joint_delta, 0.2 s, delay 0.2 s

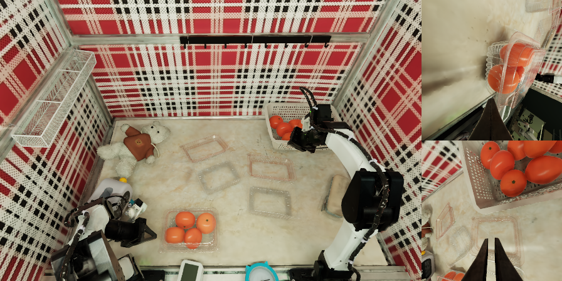R joints -2 105 89 -45 -15 24, 458 -275 164, 47 24 -85, -27 -88 -40, 12. L joints 29 71 30 -69 39 29, 129 254 70, 6 -69 -72, 8 -72 69, 0. Camera -120 55 890, 64 0 -77, -1 -100 0

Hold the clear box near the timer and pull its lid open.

R540398386549435542499
